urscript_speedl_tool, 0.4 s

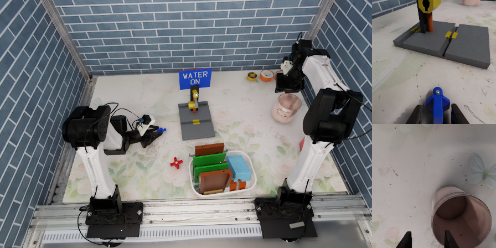R 398 680 639, 1 95 31, 100 1 -7, 35. L -147 816 527, 82 34 46, 48 2 -87, 35. Camera 836, -2 82 57, 100 2 0

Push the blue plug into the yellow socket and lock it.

speedl(in_tool([0.000, -0.002, -0.002, 0.02, 0.01, 0.01]), a=5) # right
rq_move(161) # right
speedl(in_tool([0.000, 0.000, 0.000, 0.00, 0.00, 0.00]), a=5) # left
rq_move(162) # left
